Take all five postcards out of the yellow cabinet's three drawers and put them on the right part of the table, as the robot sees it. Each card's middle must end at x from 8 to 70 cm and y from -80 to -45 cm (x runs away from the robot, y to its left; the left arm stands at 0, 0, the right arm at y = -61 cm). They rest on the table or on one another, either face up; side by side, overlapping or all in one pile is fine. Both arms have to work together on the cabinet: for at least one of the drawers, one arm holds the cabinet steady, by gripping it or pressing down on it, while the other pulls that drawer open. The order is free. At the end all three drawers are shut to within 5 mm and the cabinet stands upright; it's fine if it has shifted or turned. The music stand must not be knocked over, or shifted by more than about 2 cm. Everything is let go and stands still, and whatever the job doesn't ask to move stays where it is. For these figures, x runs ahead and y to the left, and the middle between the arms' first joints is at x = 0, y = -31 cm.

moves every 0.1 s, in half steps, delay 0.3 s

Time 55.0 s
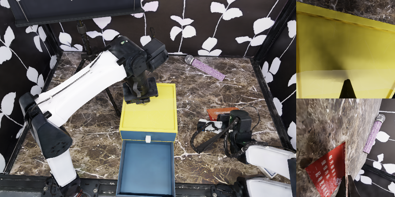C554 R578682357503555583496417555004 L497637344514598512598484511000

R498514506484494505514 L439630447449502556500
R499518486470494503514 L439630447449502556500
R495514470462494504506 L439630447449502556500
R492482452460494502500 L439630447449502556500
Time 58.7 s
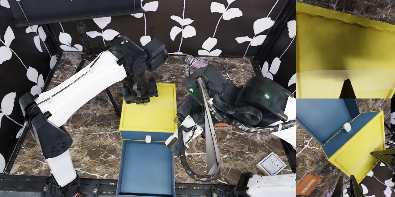C554 R519625315457586528429449548012 L497637344514598512598484511000

R514548369556502489495 L439630447449502556500
R521554391564508493500 L439630447449502556500
R519564401570508493500 L439630447449502556500
R505598438563510481495 L439630447449502556500
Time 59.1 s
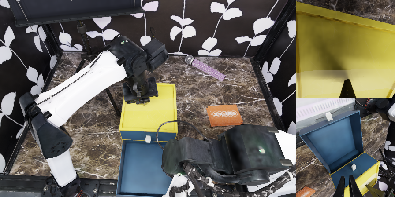C554 R510630284455586524418450526007 L497637344514598512598484511000

R495618470553512473495 L439630447449502558500
R485632515541514470500 L439630447449502556500
R481638531530510467500 L439630447449502556500
R487602555519506477500 L439630447449502556500
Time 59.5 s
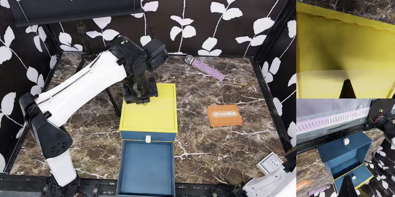C554 R511643261461581544411454505000 L497637344514598512598484511000

R491566572513502485504 L439630447449502556500
R502526588508496494500 L439630447449502556500
R505506596506494498500 L439630447449502556500
R509492608506492500500 L439630447451502556500
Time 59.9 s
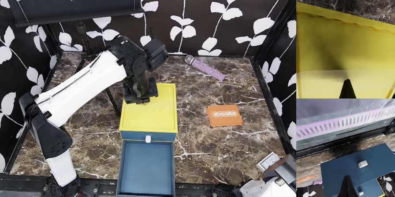C554 R508662264476579556406467506000 L497637344514598512598484511000

R509490616508492500500 L439630447449502556500
R512496620510490496500 L439630447449502558500
R512498620510488494500 L439630447449502556500
R512498618510488494500 L439630447449502556500
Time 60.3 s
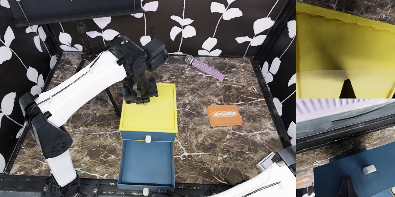C554 R507666281479580556406468510000 L497637344514598512598484511000

R511500616510488494500 L439630447449502556500
R511500596508488494500 L439630447449502556500
R508502576508488494500 L439630447449502556500
R507502556506488494500 L439630447449502556500
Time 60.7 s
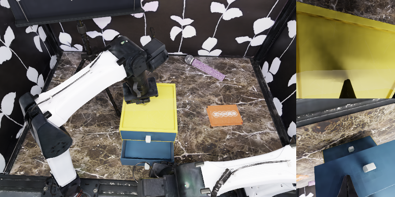C554 R509666301479580557406468510000 L497637344514598512598484511000

R506502546506488496500 L439630447449502556500
R507502528506492496500 L439630447449502556500
R509502514504494496500 L439630447449502556500
R508502510506498498500 L439630447449502556500
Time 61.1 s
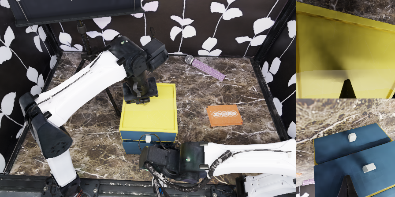C554 R509666313479579557405469508000 L497637344514598512598484511000

R510502510506500498500 L439630447449502558500
R510502510506500498500 L439630447449502556500
R512502509506502498500 L439630447449502556500
R512500509506502498500 L439630447449502556500
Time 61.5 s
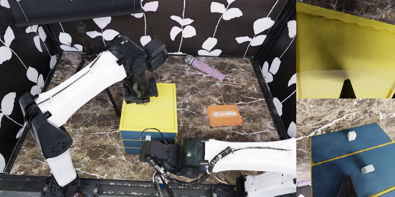C554 R508666315477580556405470504000 L497637344514598512598484511000

R512500509506504498500 L439630447449502556500
R512500509506504498500 L439630447449502556500
R512500507504504496500 L439630447449502556500
R512500507504504496500 L439630447449502556500
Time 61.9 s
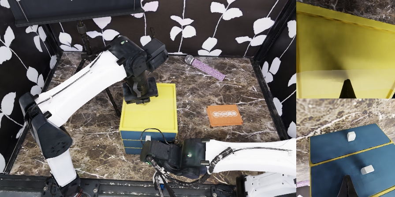C554 R508666315476580556405469503000 L497637344514598512598484511000

R512500507504504496500 L439630447449502558500
R510500508504504496500 L439630447449502556500
R510500508504504496500 L439630447449502556500
R510500508504504496500 L439630447449502556500
R501510476502504492514 L439630447449502556500
R491522444499504488511 L439630447449502558500
R479542427497502486518 L439630447449502558500
R458560412489500488510 L439630447449502556500
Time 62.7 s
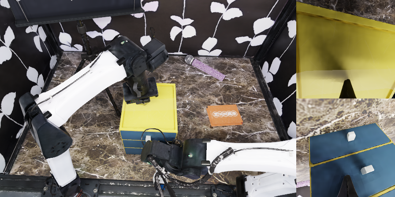C554 R508666315475579556405469503000 L497637344514598512598484511000

R445576435488502493514 L439630447449502556500
R438588457488502495508 L439630447449502556500
R441582483488502499508 L439630447449502556500
R442570497488500505505 L439630447449502556500
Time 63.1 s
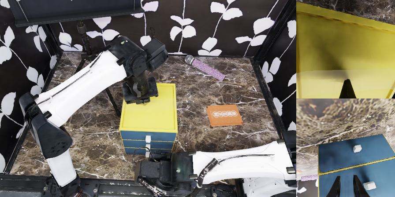C554 R508673308486579560402480504024 L497637344514598512598484511000

R450540510488498511500 L439630447449502556500
R455520516489496513500 L439630447449502558500
R461510516488492511500 L439630447449502556500
R467508524488494509500 L439630447449502556500
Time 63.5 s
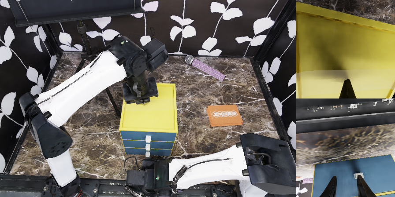C554 R505685309494579561401487507034 L497637344514598512598484511000

R469508521490496510500 L439630447449502556500
R473504519496500510500 L439630447449502556500
R475500521500502510500 L439630447449502556500
R477498519502504510500 L439630447449502556500
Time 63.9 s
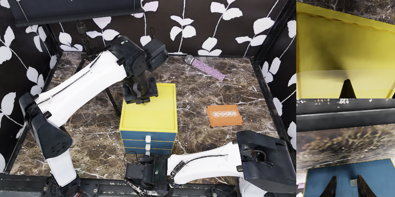C554 R503687310492581557401487505034 L497637344514598512598484511000

R477498519503506512500 L439630447449502556500
R477498519503506512500 L439630447449502556500
R477498519503506512500 L439630447449502556500
R477498519503506512500 L439630447449502556500
